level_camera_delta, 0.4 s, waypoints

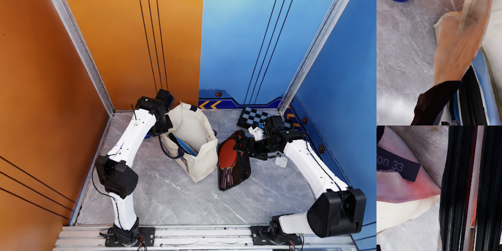R 245 694 440, -51 81 29, 84 54 -1, 95. L -131 643 518, -5 95 32, 92 -8 39, 5. Camera 879, -1 76 65, 100 1 0

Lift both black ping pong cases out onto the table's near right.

R456454572527495492501 L501500498499502499495
